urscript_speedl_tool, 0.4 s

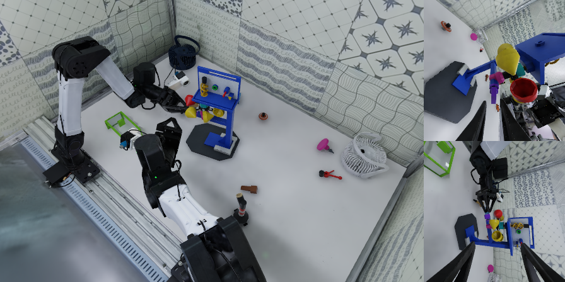R -118 628 524, 7 23 97, 25 -95 21, 69. L -91 725 711, 86 5 -51, -17 -91 -38, 23. Camera 856, 0 79 62, 100 0 0

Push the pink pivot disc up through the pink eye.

speedl(in_tool([-0.032, -0.003, -0.063, 0.17, -0.04, -0.05]), a=5) # right
rq_move(52) # right
speedl(in_tool([-0.001, 0.000, -0.002, 0.00, 0.00, 0.01]), a=5) # left
rq_move(189) # left
